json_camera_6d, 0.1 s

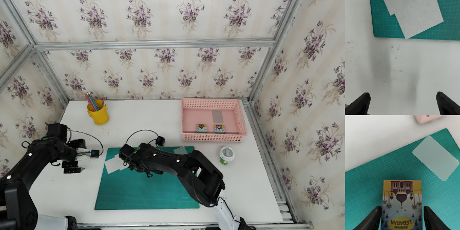R -64 214 893, 28 16 95, 90 30 -32, 56. L -404 195 871, 12 36 92, 4 93 -37, 86. Camera 881, 0 -64 -76
{"right": {"position": [-0.064, 0.214, 0.893], "rotation": [0.340, -0.939, 0.060, 0.897, 0.304, -0.322], "gripper": 0.056}, "left": {"position": [-0.404, 0.195, 0.871], "rotation": [0.992, -0.079, -0.098, 0.037, 0.929, -0.369], "gripper": 0.086}}

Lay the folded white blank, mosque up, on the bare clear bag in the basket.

{"right": {"position": [-0.044, 0.176, 0.883], "rotation": [0.318, -0.946, 0.064, 0.920, 0.291, -0.262], "gripper": 0.052}, "left": {"position": [-0.405, 0.195, 0.871], "rotation": [0.992, -0.080, -0.098, 0.039, 0.929, -0.368], "gripper": 0.087}}
